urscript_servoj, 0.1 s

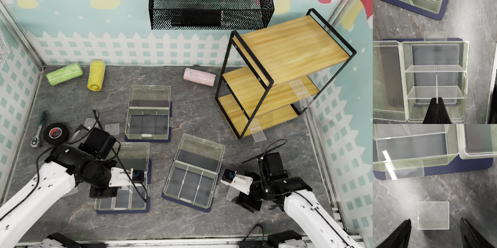R joints 9 65 28 -39 -20 -54, 182 -215 37, 17 38 -91, 91 -40 0, 64. L joints -26 75 54 -62 14 65, 188 172 102, -1 -25 -97, -100 1 1, 1. Camera -5 -3 863, 47 -5 -88, -2 -100 4
servoj([0.1584, 1.1308, 0.4862, -0.6784, -0.3572, -0.9471]) # right
rq_move(80) # right
servoj([-0.4537, 1.3168, 0.9369, -1.0830, 0.2467, 1.1348]) # left
rq_move(253) # left

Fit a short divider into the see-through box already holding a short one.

servoj([0.1581, 1.1650, 0.4301, -0.5888, -0.3666, -0.9537]) # right
rq_move(79) # right
servoj([-0.4415, 1.3158, 0.9286, -1.0712, 0.2549, 1.1675]) # left
rq_move(255) # left
